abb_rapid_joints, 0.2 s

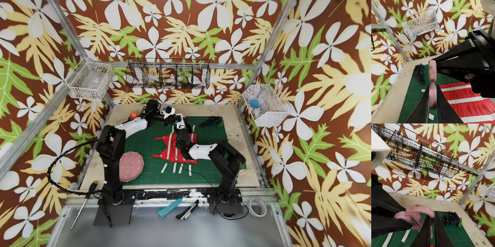R joints 46 101 48 59 56 -25, 397 -83 237, 99 -17 4, -17 -93 32, 9. L joints -24 119 86 12 66 32, 410 -43 215, -4 -98 -18, -97 8 -21, 9. Camera -119 -60 880, 60 -3 -80, -2 -100 2
T_ROB_R: MoveAbsJ [46.4,100.7,48.4,59.1,55.8,-24.8], vmax, fine, tool0;
T_ROB_R: g_MoveTo 8.6;
T_ROB_L: MoveAbsJ [-23.7,119.0,85.9,11.6,66.4,32.3], vmax, fine, tool0;
T_ROB_L: g_MoveTo 9.0;

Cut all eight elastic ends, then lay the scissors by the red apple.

T_ROB_R: MoveAbsJ [46.3,100.6,48.5,58.9,56.2,-24.4], vmax, fine, tool0;
T_ROB_R: g_MoveTo 21.2;
T_ROB_L: MoveAbsJ [-23.8,118.9,85.9,11.3,65.9,32.5], vmax, fine, tool0;
T_ROB_L: g_MoveTo 0.0;
